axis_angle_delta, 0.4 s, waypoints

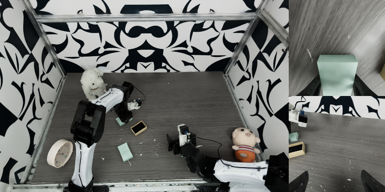R 250 -116 97, 91 23 -35, 25 -97 1, 90. L 385 159 18, -1 1 -100, -83 -56 0, 50. Camera -104 56 876, 60 -1 -80, -1 -100 1

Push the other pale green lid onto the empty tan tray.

right position: 0.0 0.0 0.0; rotation: -0.15 -0.49 -0.86 0.1; gripper: 9.1
left position: -0.4 -0.3 4.3; rotation: -0.13 -0.98 0.15 0.1; gripper: 4.7
